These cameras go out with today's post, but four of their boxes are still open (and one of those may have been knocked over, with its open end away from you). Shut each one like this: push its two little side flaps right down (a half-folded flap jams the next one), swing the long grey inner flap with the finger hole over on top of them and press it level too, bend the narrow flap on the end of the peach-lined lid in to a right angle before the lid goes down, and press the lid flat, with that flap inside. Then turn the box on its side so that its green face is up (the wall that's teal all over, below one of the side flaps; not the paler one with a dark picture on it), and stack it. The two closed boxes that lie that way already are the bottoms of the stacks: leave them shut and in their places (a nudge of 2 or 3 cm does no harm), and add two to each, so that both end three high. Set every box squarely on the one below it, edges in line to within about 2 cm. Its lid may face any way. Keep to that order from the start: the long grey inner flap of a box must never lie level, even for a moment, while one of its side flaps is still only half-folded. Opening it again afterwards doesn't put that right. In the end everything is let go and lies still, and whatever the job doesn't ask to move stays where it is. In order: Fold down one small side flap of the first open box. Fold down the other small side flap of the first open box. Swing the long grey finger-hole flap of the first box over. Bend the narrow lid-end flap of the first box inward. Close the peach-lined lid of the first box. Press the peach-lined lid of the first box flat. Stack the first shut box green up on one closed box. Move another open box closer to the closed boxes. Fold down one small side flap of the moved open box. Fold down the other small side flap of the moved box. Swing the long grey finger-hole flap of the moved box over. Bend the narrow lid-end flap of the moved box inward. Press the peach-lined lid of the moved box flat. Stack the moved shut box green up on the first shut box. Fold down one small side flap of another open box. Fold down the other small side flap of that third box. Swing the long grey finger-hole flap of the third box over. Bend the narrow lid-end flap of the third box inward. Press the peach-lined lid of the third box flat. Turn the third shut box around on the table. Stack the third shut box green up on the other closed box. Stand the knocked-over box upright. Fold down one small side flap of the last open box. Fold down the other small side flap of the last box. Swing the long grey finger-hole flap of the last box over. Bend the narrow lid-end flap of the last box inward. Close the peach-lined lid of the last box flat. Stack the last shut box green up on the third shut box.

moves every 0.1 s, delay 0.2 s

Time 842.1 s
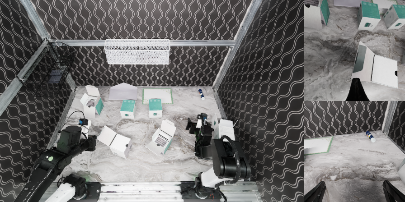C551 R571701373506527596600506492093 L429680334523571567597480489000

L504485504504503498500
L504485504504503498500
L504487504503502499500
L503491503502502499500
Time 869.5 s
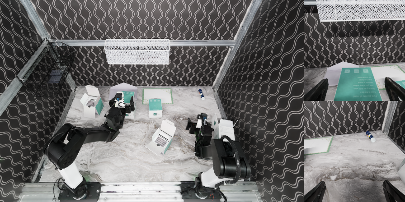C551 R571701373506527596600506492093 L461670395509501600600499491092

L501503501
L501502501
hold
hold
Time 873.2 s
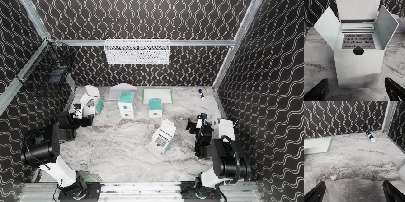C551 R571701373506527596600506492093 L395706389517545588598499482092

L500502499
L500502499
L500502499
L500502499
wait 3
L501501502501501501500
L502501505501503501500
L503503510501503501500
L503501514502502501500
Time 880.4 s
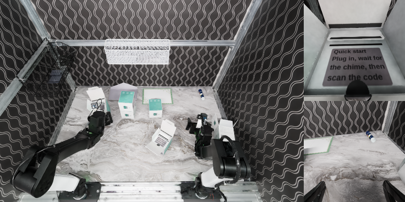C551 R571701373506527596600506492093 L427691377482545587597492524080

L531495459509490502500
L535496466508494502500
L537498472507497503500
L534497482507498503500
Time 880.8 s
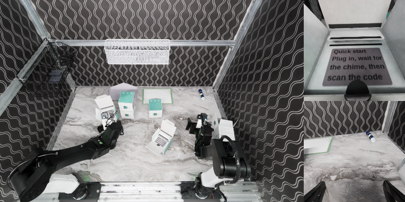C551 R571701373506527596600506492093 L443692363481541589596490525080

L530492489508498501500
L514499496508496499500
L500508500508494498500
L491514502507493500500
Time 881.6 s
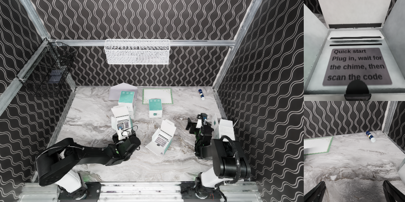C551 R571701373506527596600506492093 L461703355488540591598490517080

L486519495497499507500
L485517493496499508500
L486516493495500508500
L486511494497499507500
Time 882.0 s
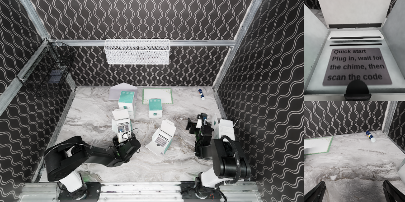C551 R571701373506527596600506492093 L460710355488542590598493517080

L486507495498498507500
L486506495498498507500
L485506495498498507500
L485506496498498507500
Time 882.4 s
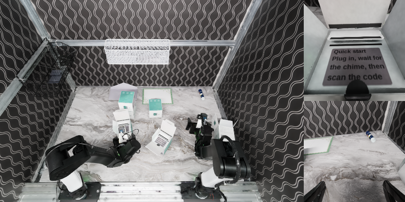C551 R571701373506527596600506492093 L461712354488543589599495516080

L485506496498498507500
L486506495498498507500
L486505495499498506500
L488505496499498506500
L491503497499499504500
L494503498499499503500
L495503498
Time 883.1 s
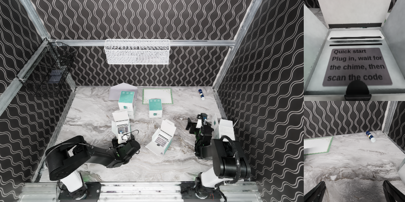C551 R571701373506527596600506492093 L459712353486543589599498517080

L496503499
L497503499
L497502499
L498502499
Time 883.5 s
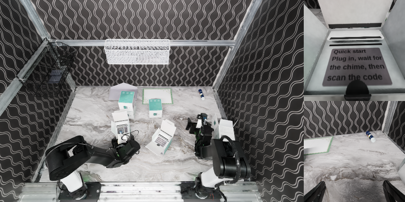C551 R571701373506527596600506492093 L458712353485543589598499517080

L498503499
L498502499
L498502499
L499502499
L499502499
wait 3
L500500500499501500514
L499499501499501500513
L500499501499501500509
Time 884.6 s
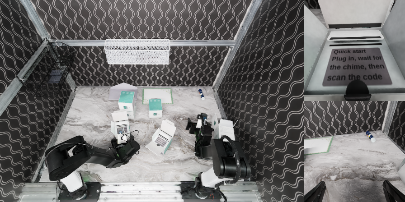C551 R571701373506527596600506492093 L457712353484543589598500518082

L506493504501501497500
L511490505503501495500
L512489506503501494500
L512488506504501493500
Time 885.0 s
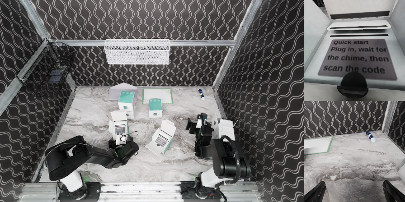C551 R571701373506527596600506492093 L454715352481546587598507518092

L513488506504501493500
L513488507504501493500
L513488506504501493500
L512489506504501493500
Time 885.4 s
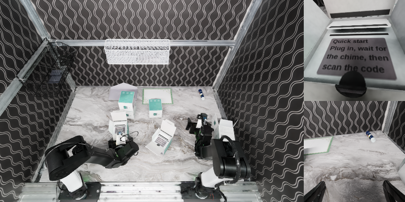C551 R571701373506527596600506492093 L454715352481546587598507518092

L510491505503500495500
L508493504502500496500
L506496503502500497500
L502499501
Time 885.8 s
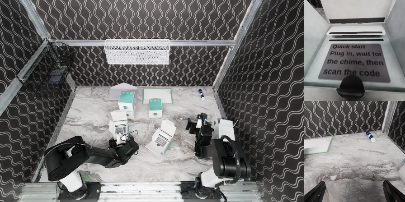C551 R571701373506527596600506492093 L456713353483544588598503518092

hold
L499502499
L499502498
L498502498
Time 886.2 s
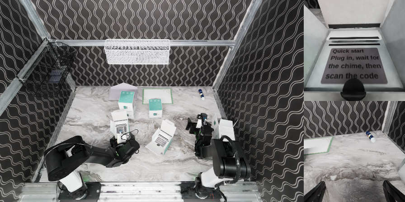C551 R571701373506527596600506492093 L457712354484543589598500518092

L498502498
L498502499
L498502499
L498502499
L498502498
L499501495
L499499492
L500495485
L501491479
L501486472
L500483468
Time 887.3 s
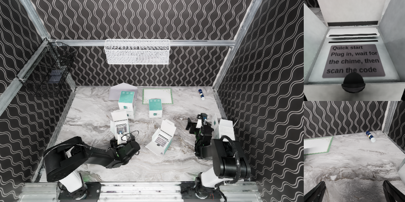C551 R571701373506527596600506492093 L458711351485544588599499517092

L499481468501497502500
L496480470501496503500
L491486481502495504500
L488491490502495505500
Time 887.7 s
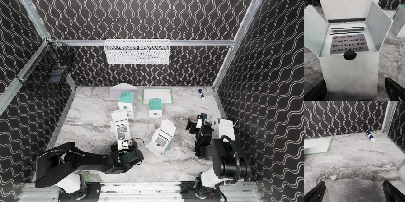C551 R571701373506527596600506492093 L462708341489546588599497514092

L487494497502495505500
L490493500503497504500
L493492502503497504500
L495492502503498503500
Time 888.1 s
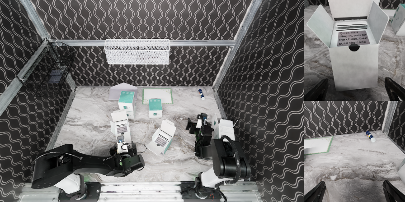C551 R571701373506527596600506492093 L461707337487547588599498516092

L497493502503499503500
L498496501
L499497501
hold
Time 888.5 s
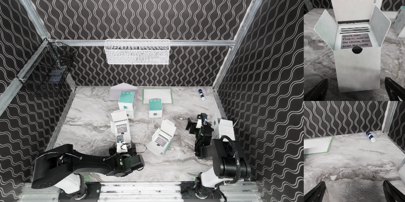C551 R571701373506527596600506492093 L460705337484544588598500517092

hold
hold
hold
L497499498489505506495
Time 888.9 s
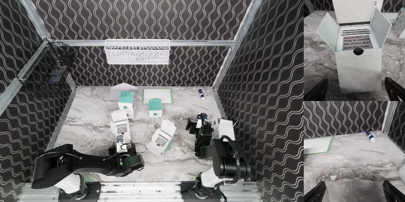C551 R571701373506527596600506492093 L459705337484543589598501518092

L492497496479510513495
L486494494470515516490
L481496491464519518490
L479499489462522518490
L480501488461525517490
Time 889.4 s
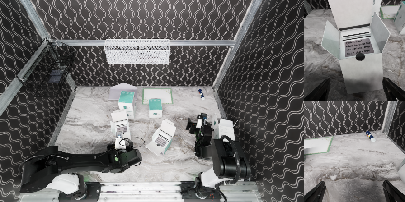C551 R571701373506527596600506492093 L457699338486553583599509511083

L484500490463528514490
L489498492465530511490
L494496495469532507490
L499494497471534503490
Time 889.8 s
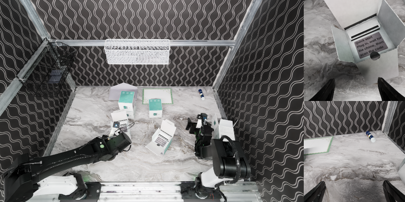C551 R571701373506527596600506492093 L449694340489574566597523490068

L502495500474536500490
L505494502476538497490
L507492504479539494490
L508490505481540492490
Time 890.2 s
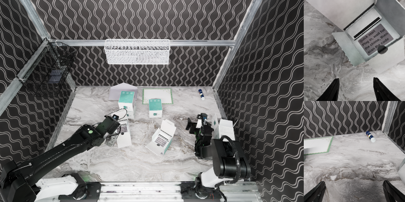C551 R571701373506527596600506492093 L444690343497588548590523463054

L508487505485539489490
L507485506489538486490
L506485506492534485490
L506486506494530484490
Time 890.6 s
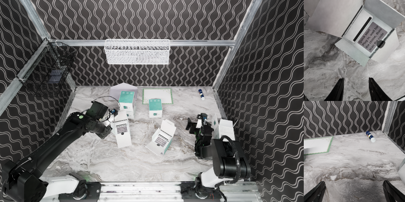C551 R571701373506527596600506492093 L441685348511594532576513436039

L506489507497522486490
L505492509498515487490
L508496506498510489490
L511498504498507490490
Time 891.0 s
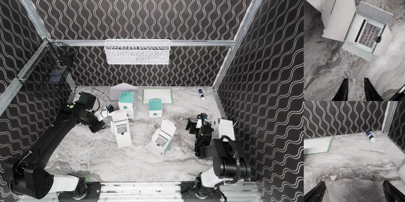C551 R571701373506527596600506492093 L437680351524594525561505421025

L513499502499505491491
L513499501499504492492
L512499502499503492494
L512499502499503492495
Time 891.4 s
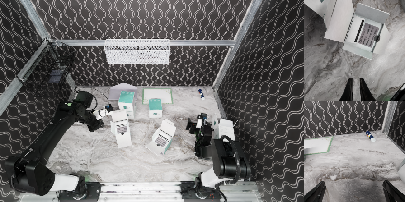C551 R571701373506527596600506492093 L437680352527594523557503418011

L511499503499502493500
L509499503500501494500
L506498503500501496500
L503498503
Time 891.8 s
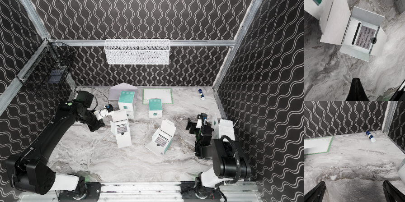C551 R571701373506527596600506492093 L439680351531593521556500417000

L501499502
hold
hold
hold
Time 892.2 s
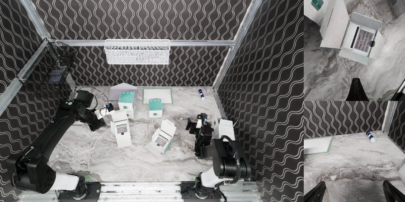C551 R571701373506527596600506492093 L440680352534592521555498417000

L499515504502500500500
L498529507503500500500
L498544508504500500500
L498538506503500500500
L507529506503499500500
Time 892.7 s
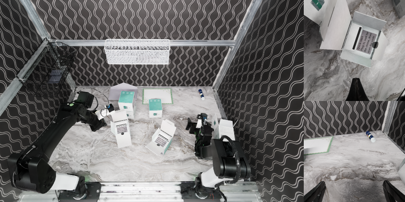C551 R571701373506527596600506492093 L440684353535591522555499417000

L514522506501498500500
L526512507500497501500
L534503507499497502500
L528495508500496502500
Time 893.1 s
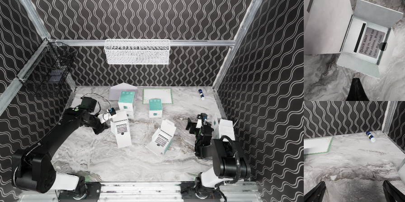C551 R571701373506527596600506492093 L442692355535590524555500417000

L523499511502495501500
L519510510502496501500
L512523503499497502500
L507531498498498503500
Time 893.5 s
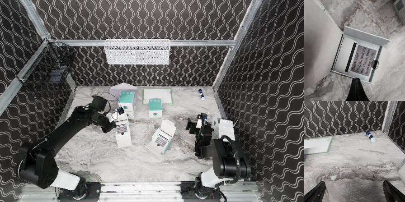C551 R571701373506527596600506492093 L452692357536590523554500416000

L500528495497498503500
L497522494498498503500
L498513496499499503500
L497509495499499503500
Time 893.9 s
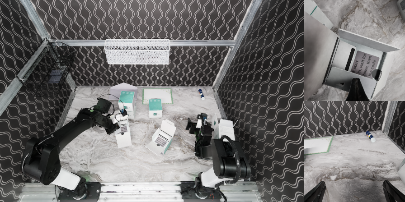C551 R571701373506527596600506492093 L454698357536591522555499416000

L496502492497499503500
L496495490495499504500
L498471489495498504500
L502447490497498503500
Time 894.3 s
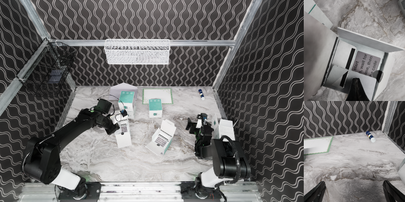C551 R571701373506527596600506492093 L454699357536591521555498416000

L514450496498497503500
L523465496497497504500
L528483497494496505500
L517499497493495506500
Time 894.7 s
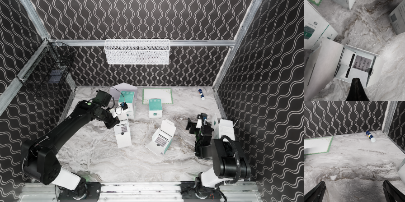C551 R571701373506527596600506492093 L458683359537590524555500416000

L518508502496495504500
L523511505499495503500
L533511511502496502500
L531508513503497501500
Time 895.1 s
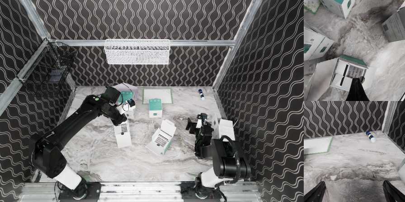C551 R571701373506527596600506492093 L467681360535591520555497417000

L525516513504497500500
L520525512504497500500
L518531510504497500500
L508535503502498502500
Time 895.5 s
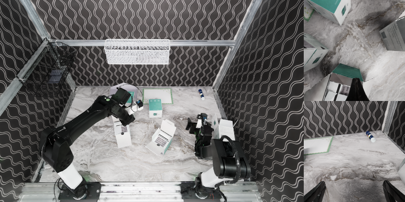C551 R571701373506527596600506492093 L476685362536591521554498416000

L498532498500499502500
L484514496
L476499494502500502500
L467489490501501501500
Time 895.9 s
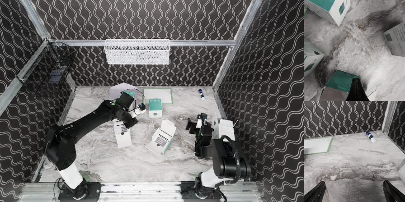C551 R571701373506527596600506492093 L479694362535591520554498416000

L462483484501502500500
L463495484502502500500
L466511487502502500500
L477523491
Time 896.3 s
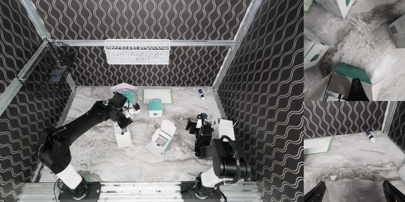C551 R571701373506527596600506492093 L470692362536591522555499417000

L488525496501501501500
L497517498
L500513498502500500500
L500509497
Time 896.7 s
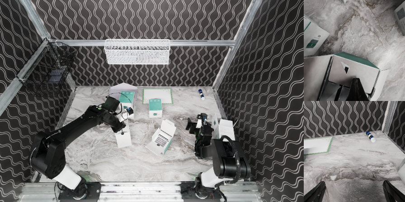C551 R571701373506527596600506492093 L462698359535591521555498417000

L499506495499500501500
L497500492498500502500
L495494489496500503500
L492472486497501501500
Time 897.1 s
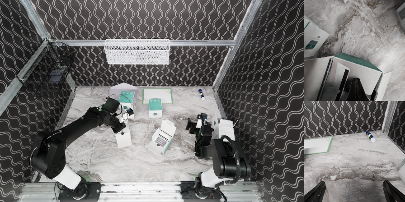C551 R571701373506527596600506492093 L463699360535591522555499416000

L489451484498503499500
L483450485502506493500
L478460483505508490500
L477478480504509490500
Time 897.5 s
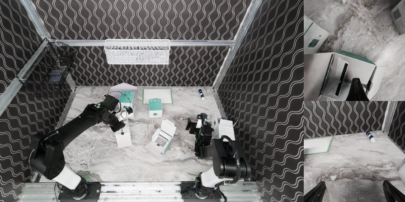C551 R571701373506527596600506492093 L461692359536591520554497416000

L485493480502508492500
L490502482500507494500
L491504485500505496500
L491502489501503496500
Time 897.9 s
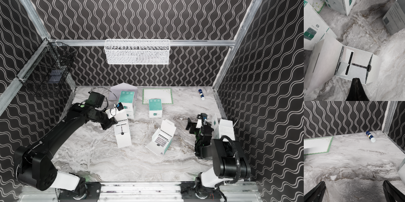C551 R571701373506527596600506492093 L454683357546585524550497413000

L491501490502502497500
L492501491502501497500
L493501492502501497500
L492501493502501497500
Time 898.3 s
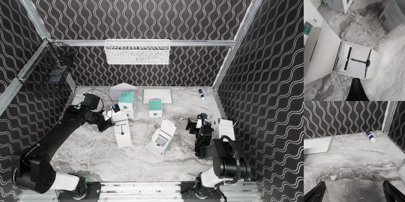C551 R571701373506527596600506492093 L451684355549584523548496412000

L494501494502501497500
L497501493
L501500493
L501500494
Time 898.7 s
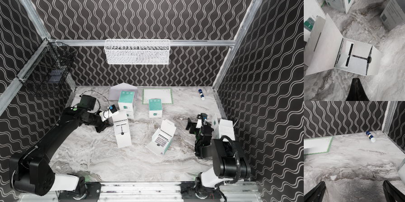C551 R571701373506527596600506492093 L449684355551582524549496413000

L501500494
L501501494
L500500495
L501500497
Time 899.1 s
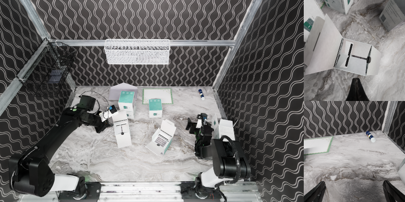C551 R571701373506527596600506492093 L449684354552582525548496412000

hold
hold
hold
hold
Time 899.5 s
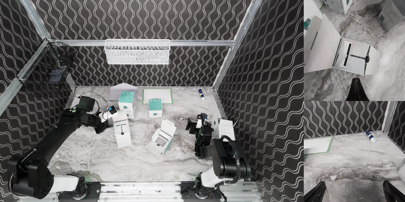C551 R571701373506527596600506492093 L449684353552581525548496412000

hold
L495503493504504494500
L490505486508507488500
L486514481511510482500
L488518482515512479500
L495526486516514479500
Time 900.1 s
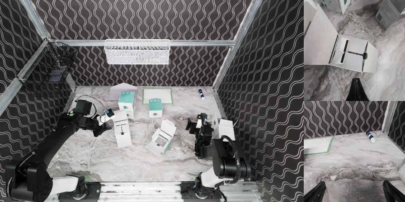C551 R571701373506527596600506492093 L446687350558577526546495411000

L501529490516514480500
L504528494516513481500
L506530498516511482500
L507533500516510483500
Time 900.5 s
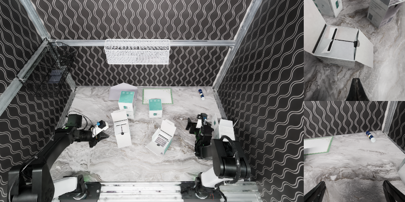C551 R571701373506527596600506492093 L442697343573562527537496407000

L507523503514508486500
L509523507513506488500
L510524511511505488500
L509522508508504490500
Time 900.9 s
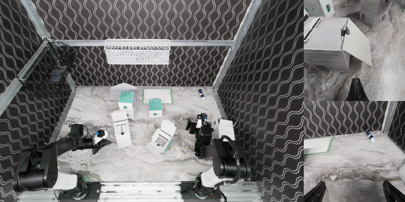C551 R571701373506527596600506492093 L444709340584549525529499404000

L518517512502500495500
L528508517499496499500
L538501512495496499500
L537499509493494499500
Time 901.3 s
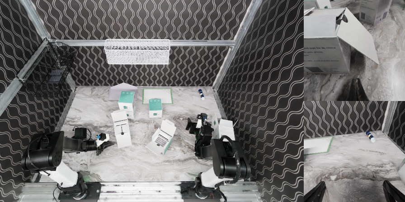C551 R571701373506527596600506492093 L448717342588541525526503404000

L522493495493493500500
L508490482493494502500
L499489480494495502500
L498481477492496503500
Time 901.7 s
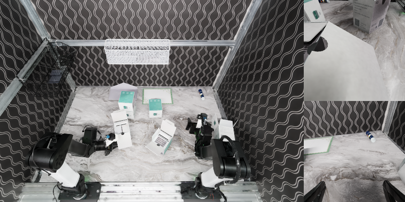C551 R571701373506527596600506492093 L460715339589541522525499403000

L499479471486497504500
L499468478488498504500
L499463489489499503500
L495464510491499502500
